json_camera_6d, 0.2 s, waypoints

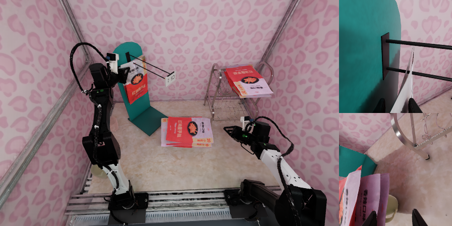R 340 100 827, -51 -25 82, 68 46 56, 38. L -238 -243 771, 42 -67 62, 91 29 -30, 27. Camera 870, 0 -66 -75
{"right": {"position": [0.340, 0.100, 0.827], "rotation": [0.523, -0.849, 0.067, 0.683, 0.465, 0.564], "gripper": 0.038}, "left": {"position": [-0.238, -0.243, 0.771], "rotation": [-0.024, -0.686, -0.727, 0.908, 0.289, -0.303], "gripper": 0.027}}

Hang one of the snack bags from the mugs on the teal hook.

{"right": {"position": [0.322, 0.088, 0.813], "rotation": [0.531, -0.822, 0.206, 0.529, 0.511, 0.678], "gripper": 0.036}, "left": {"position": [-0.243, -0.213, 0.747], "rotation": [-0.014, -0.682, -0.732, 0.880, 0.339, -0.332], "gripper": 0.028}}
